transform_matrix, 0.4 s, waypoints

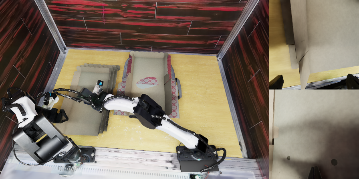R 329 256 21, 61 34 -71, -8 -87 -49, 0. L 158 392 105, 16 -25 -96, -8 -97 24, 89. Camera -173 2 889, 54 0 -84, -2 -100 -1
right matrix: 0.785 -0.078 0.615 0.329 -0.356 -0.869 0.344 0.256 0.507 -0.489 -0.709 0.021; gripper: 0.000
left matrix: 0.983 -0.084 0.162 0.158 -0.042 -0.968 -0.246 0.392 0.177 0.235 -0.956 0.105; gripper: 0.089

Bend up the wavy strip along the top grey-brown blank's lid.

right matrix: 0.790 -0.077 0.608 0.327 -0.339 -0.881 0.330 0.253 0.510 -0.467 -0.722 0.015
left matrix: 0.980 -0.079 0.183 0.235 -0.038 -0.975 -0.219 0.397 0.196 0.208 -0.958 0.091
